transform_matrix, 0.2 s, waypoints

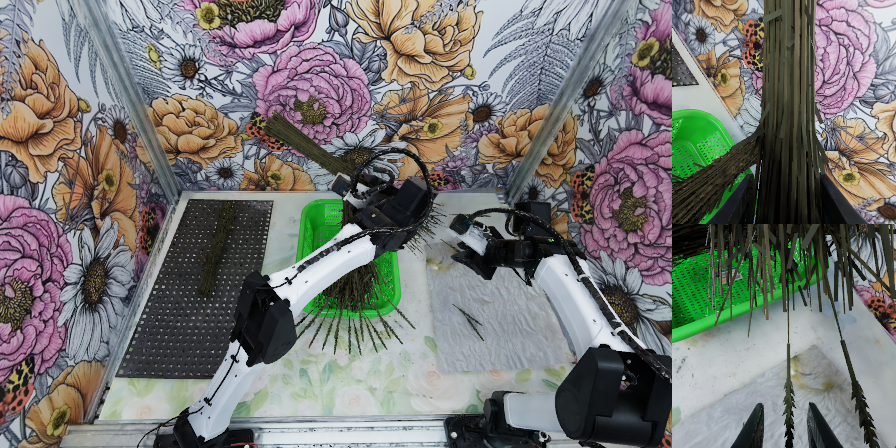R 341 -273 201, 57 43 -71, 77 -58 27, 31. L 459 -44 311, 93 30 -20, 34 -55 76, 46. Camera -134 60 865, 65 -5 -76, -6 -100 2
right matrix: 0.296 0.768 0.567 0.341 0.694 -0.581 0.425 -0.273 0.656 0.268 -0.705 0.201; gripper: 0.031
left matrix: -0.123 0.342 0.932 0.459 0.778 -0.550 0.304 -0.044 0.616 0.762 -0.199 0.311; gripper: 0.046

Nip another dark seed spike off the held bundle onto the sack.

right matrix: 0.272 0.781 0.561 0.346 0.683 -0.568 0.460 -0.272 0.678 0.258 -0.688 0.198; gripper: 0.024
left matrix: -0.123 0.342 0.932 0.459 0.778 -0.549 0.304 -0.044 0.616 0.762 -0.198 0.312; gripper: 0.004
